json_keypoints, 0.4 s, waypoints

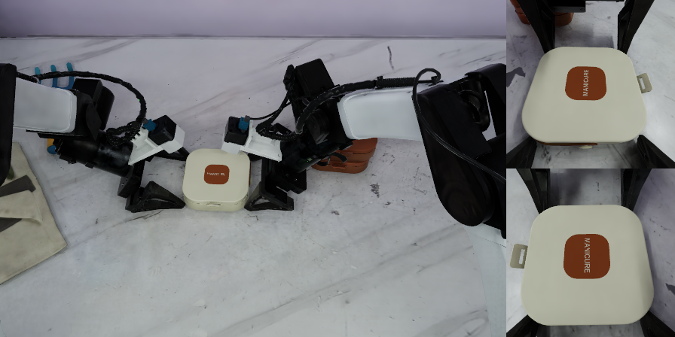R 382 7 14, 1 66 -75, 100 -3 -2, 94. L 382 127 14, -3 -85 -53, -100 2 2, 92. Camera -119 -3 724, 59 1 -80, 1 -100 -1
{"right": {"points": [380.4, -72.5, 104.5, 324.8, 8.5, 15.2, 438.3, 4.7, 13.4]}, "left": {"points": [386.0, 229.2, 77.7, 326.2, 128.6, 15.6, 438.6, 126.0, 13.3]}}

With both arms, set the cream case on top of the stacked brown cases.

{"right": {"points": [381.4, -58.6, 125.7, 326.9, 26.1, 39.3, 440.2, 25.8, 41.8]}, "left": {"points": [385.8, 214.8, 98.6, 324.9, 114.4, 36.6, 438.3, 109.0, 37.8]}}
